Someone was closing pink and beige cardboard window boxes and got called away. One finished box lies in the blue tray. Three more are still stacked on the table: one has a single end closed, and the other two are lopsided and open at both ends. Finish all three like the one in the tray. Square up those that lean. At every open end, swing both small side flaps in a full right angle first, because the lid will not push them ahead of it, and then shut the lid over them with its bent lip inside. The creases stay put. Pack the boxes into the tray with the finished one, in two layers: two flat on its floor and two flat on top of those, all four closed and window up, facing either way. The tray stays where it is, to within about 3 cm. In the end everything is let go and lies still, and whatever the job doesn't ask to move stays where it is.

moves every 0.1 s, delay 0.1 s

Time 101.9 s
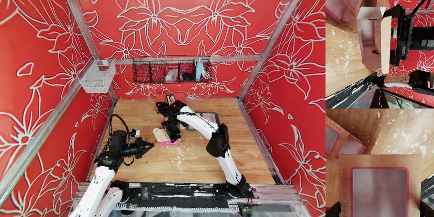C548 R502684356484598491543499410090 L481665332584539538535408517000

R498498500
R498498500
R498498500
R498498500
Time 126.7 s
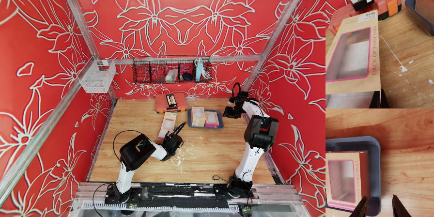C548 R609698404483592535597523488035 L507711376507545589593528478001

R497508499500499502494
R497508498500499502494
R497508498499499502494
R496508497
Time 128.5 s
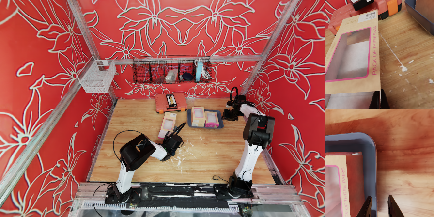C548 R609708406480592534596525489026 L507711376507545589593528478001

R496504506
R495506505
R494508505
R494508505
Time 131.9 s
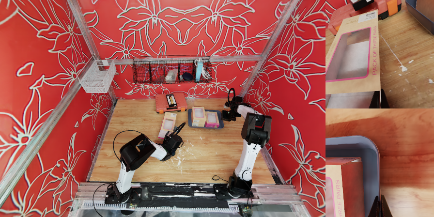C548 R607712408481592534596524488004 L507711376508545589593528478001

R500498501
R500498501
R500498501
R499498500
R498498499
R496498497
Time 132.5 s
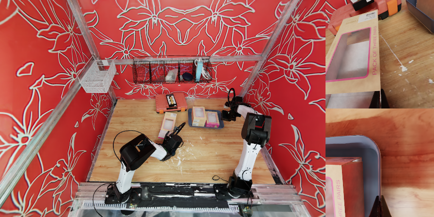C548 R607712408481592535596524488003 L507711376508545589593528478001

R494498496
R493498495
R492498495
R492498495
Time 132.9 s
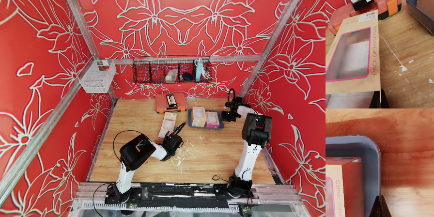C548 R606712406481592535596524488003 L507711376508545589593528478001

R492498496
R494498497
R495498499
R497498500
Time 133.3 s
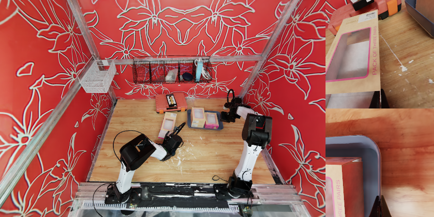C548 R605712405481592535596524489003 L507711376508545589593528478001

R497498500
R497498500
R497497500
R497497500
R498498500
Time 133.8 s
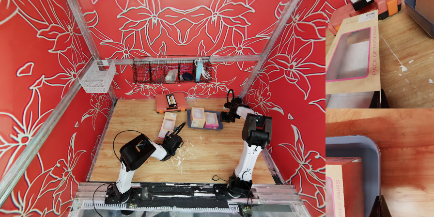C548 R604712405481592535596524489003 L507711376508545589593528478001

R499498500
R500498501
R500498501
R500498501
R500498501
R500498501
hold
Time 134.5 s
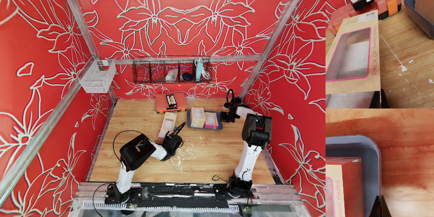C548 R604712405481592535596524488003 L507711376508545589593528478001

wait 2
R500500499
R499499497
R499500497500500500522
R499500498500500500522
R499502499500500500513
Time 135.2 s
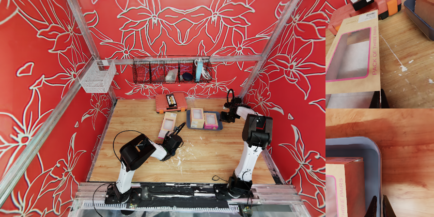C548 R604711404481591536596524488017 L507711376508545589593528478001

R499505498
R499507498
R499507498
R501500495 L500492501
R502493493 L500483501
R506473485 L498474494499504499500
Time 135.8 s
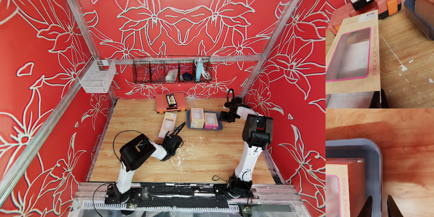C548 R604710404481591536596524488024 L507712376507546588593529477001

R509455477 L497462488499507498500
R501446466500495499500 L494463478498518496500
R493447458500490498500 L493473469496527496500
R479460451501479497500 L491488463494534497500
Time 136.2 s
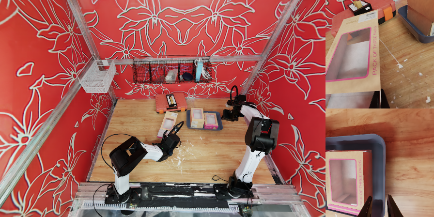C548 R604697399481591538597524490024 L506704371517548586591526468001

R470476444499470496500 L494492464493537496500
R463486442499463495540 L500489463494540494500
R459488444500460494540 L504486461495542493500
R457488445502459494540 L504489457495544493500
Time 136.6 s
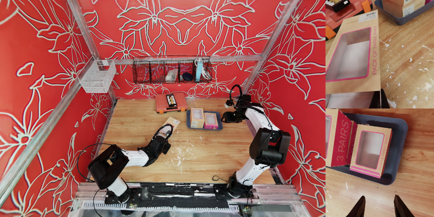C548 R594684381475590535596519520063 L499703359546555569574518436001

R457488445503458494531 L502493453494545494500
R456493445503458494521 L500495450493545495500
R456498445502458494506 L499495447493546495500
R456502444502459494500 L498495445493546494500
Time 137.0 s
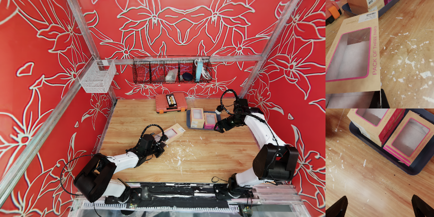C548 R579679365468590530581510558093 L496702348570557543546510412001

R457503445502460494500 L496496442492547494500
R457503446502460494500 L496493442492545493500
R458502447502461494500 L496488445493543491500
R474504463501473495500 L495493449495531492500
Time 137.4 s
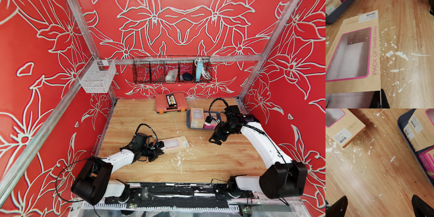C548 R565678351462590522555503584093 L493703336581558512514502401001

R491505479499486496500 L492500450496520493500
R503506492497495496500 L495508463497511494500
R505507497497498496500 L497514477498507495500
R505507497497498497500 L501515490499504495500
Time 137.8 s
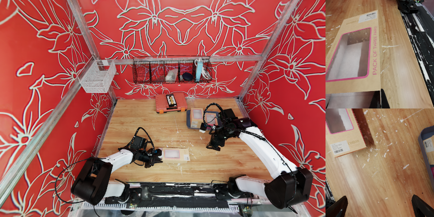C548 R559678344460590518540500592093 L491707323583556493494497400001

R506507498497499497500 L502515496500503495500
R505506498497499497500 L502512496501502495500
R503506498497500498500 L502509498501501495500
R502504499 L502503498501501495500
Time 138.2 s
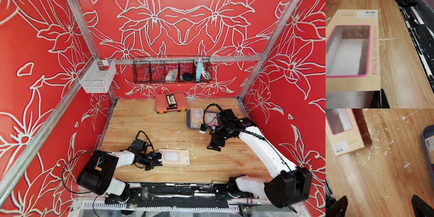C548 R560679343462591516538500592093 L491713322583555492493497400001

L502500498500501496500
L501499498
L500498498
L500498497
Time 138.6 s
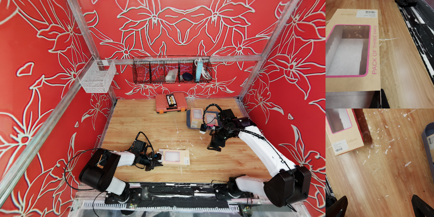C548 R560679343463592515538501592093 L491714322584554493492499400001

L500498497
L500498497
L500498497
L500498497
L500498498
L500499498
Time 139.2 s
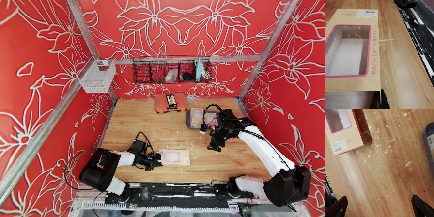C548 R560679343463592515538501592093 L491713322585553492492498400001

L500499499
hold
hold
hold
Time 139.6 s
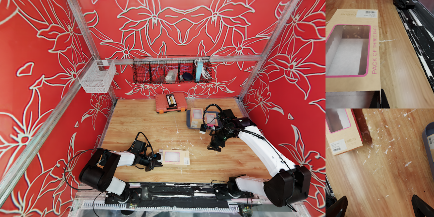C548 R560679343463592515538501592093 L491713321585552491492497400001

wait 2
L501501501
L501503501
L500504501
L500505501
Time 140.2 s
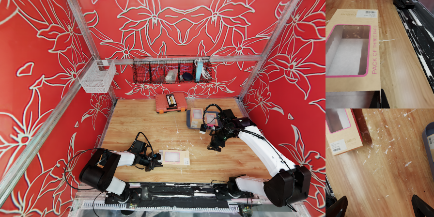C548 R560679343463592515538501592093 L491714321585552491492496400001

L501503501
L501502501
L500502501502500500521
L500502501501500500521
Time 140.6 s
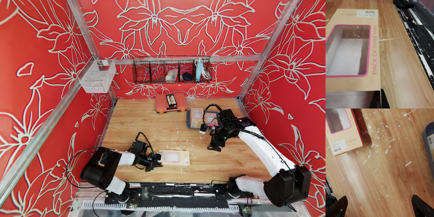C548 R560679343463592515538501592093 L491714321585552491491497400004

L500501501501500501513
hold
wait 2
R490501499499498500500 L495493502
R480503497499496500500 L490486502
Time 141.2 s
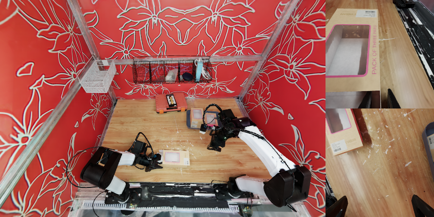C548 R560679343463592515538501592093 L491714321585552491491497400021

R463506494497493501500 L483476502
R450508493497490501500 L481467503
R444510493496490501500 L472466500498500499500
R442509495497491501500 L465468495494500499500
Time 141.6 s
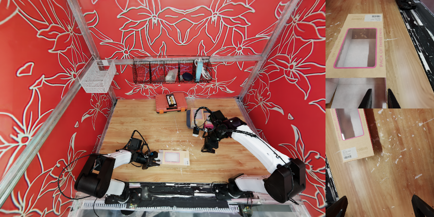C548 R549683340461592506528506596093 L486708324585553496494501400021

R441505498499492502500 L463466493477489498495
R439502500500492503500 L468460491463479496495
R439506500500492503500 L477453492451471495494
R441512498500491503500 L483448495446465494494
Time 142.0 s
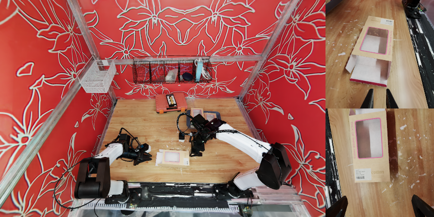C548 R530688336462592495515512598093 L473698328585552501511485402016

R448524496500493503500 L488444500443462493494
R453532494500495504500 L490444503440459493495
R468521498501498505500 L491445505438457493495
R481510500501499504500 L491446506437456493495
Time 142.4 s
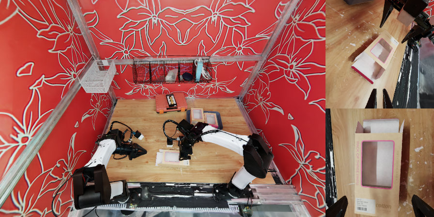C548 R516698334463592489506514599093 L468683332585551509542444429006

R489499502501500504500 L489447506438455493495
R491496502501500503500 L488448506437454494500
R493496500 L491466500452467496500
R494497499 L495483495467479498500
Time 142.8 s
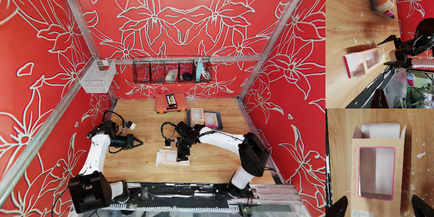C548 R514699334461592490506513599093 L465666337583552518555418486000

R495497499 L498498491479489499507
R495497499 L498500493487494501500
R497497500 L498500495492496502500
R497497501 L498500496495497502500
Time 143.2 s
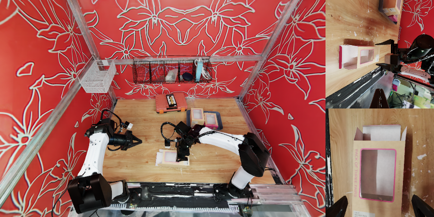C548 R513699334460591490505513599093 L465664337582554517553416509000

R499498501 L498499497497498502500
L499498498
L499497499
L499497500
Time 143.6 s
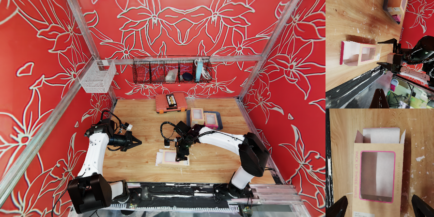C548 R512699334460591490505513599093 L464664336581556516554417515000

L500498500
hold
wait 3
R495507499500502500500
R491512499500504500500
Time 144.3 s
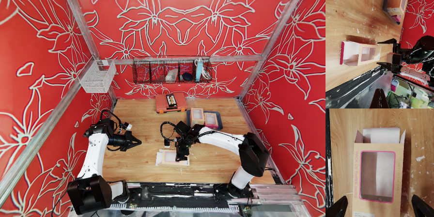C548 R512699334460591490505513599093 L464664335581556517554417514000

R488516499500505500500
R492515500500505499500
R496515502501505499500
R498514503501504499500
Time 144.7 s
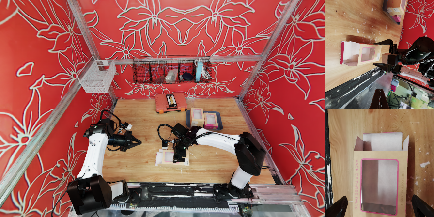C548 R508702333458590490508515599093 L464664335581556517554417514000

R499514503502503499500
R501512502502502498500
R502509500
R502507498
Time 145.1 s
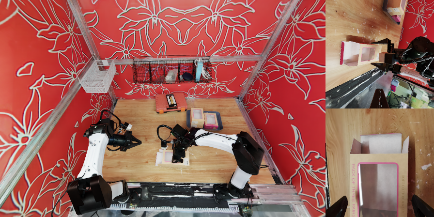C548 R507703333458590491509514599093 L464664335581556517554417514000

R503506496
R504506495
R504504495
R504503497
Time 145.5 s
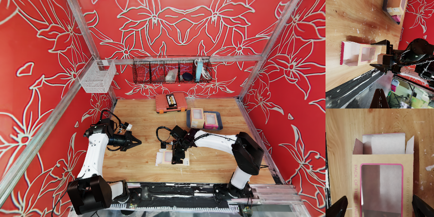C548 R507704332459591490509515599093 L464664335581556517555417514000

R504501499
R504501500
R504500501
R504500501
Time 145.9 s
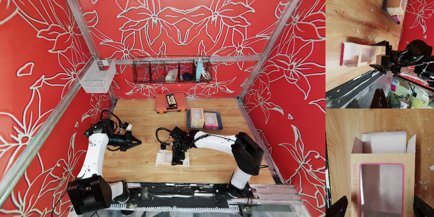C548 R507705331459591490509515598093 L464664335581556517555417514000

R504499502
R503498502
R501496502
R500497501
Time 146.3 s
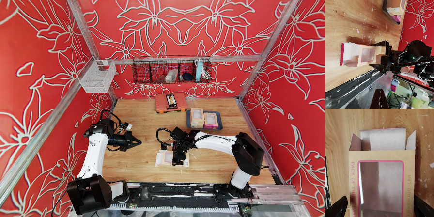C548 R508705331460591492510513599093 L464664335581556517555417514000

hold
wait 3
R500501498
R499501497
R499500497
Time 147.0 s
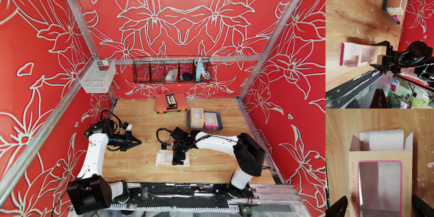C548 R508705331460591493510513599093 L464664335581556517555417514000

hold
hold
hold
R500500500502500500500
R500501500504500500500
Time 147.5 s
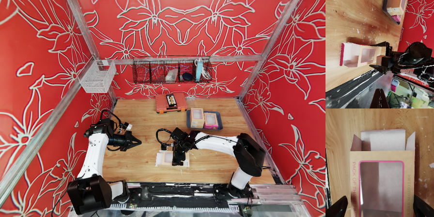C548 R508705330460591493510513599093 L464664335581556517555417514000

R500503500506500500500
R499503501508500500500
R499503502508500500500
R498503503509501500500
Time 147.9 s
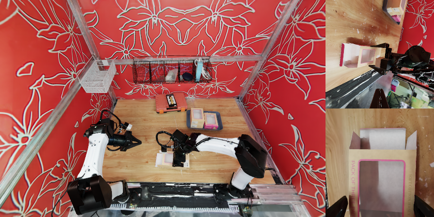C548 R508706329460592497510507599093 L464664335581556517555417514000

R497503504506501500500
R497504505504501500500
R496505506
R496508505
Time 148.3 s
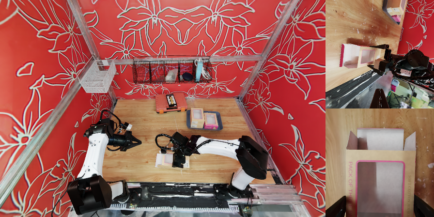C548 R507707329460592502510502600093 L464664335581556517555417514000

R497509503
R497512502
R497515501
R497517501
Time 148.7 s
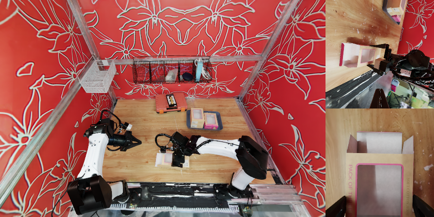C548 R506707330459591504510500599093 L464664335581556517555417514000

R499515500
R500512500
R500510500
R500510501
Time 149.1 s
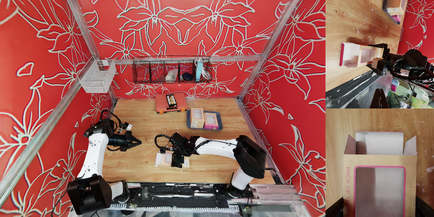C548 R506708330459591504510500599093 L464664335581556517554417514000

R500510500
R501509500
R500505500
hold
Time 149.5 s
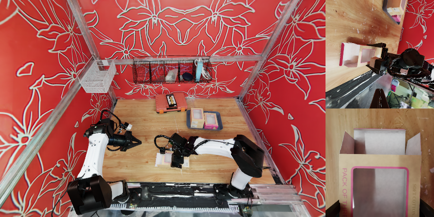C548 R506711330460592503510501599093 L464664335581556517554417514000

hold
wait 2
R500500500500500500495
R500500500500500500495
R500499500500500500494
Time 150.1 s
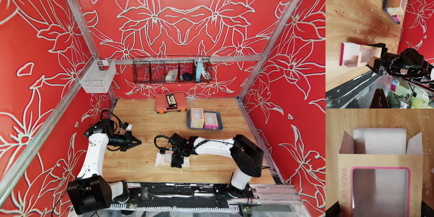C548 R506711330461592503510501599091 L464664335581556517554417514000

R500500500500500500494
R500499500500500500495
R500499500500500500495
R500498500500500500507
R500495500
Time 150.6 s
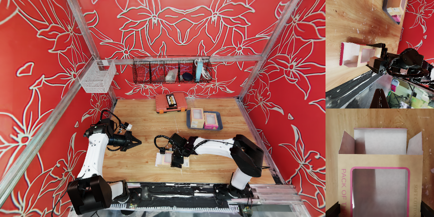C548 R506711330461592503510501599090 L464664335581556517554417514000

R500484500 L504502501
R500473500 L509504502500500499500
R500458502500498503500 L512505503
R498447504501496506500 L512504505501499498500
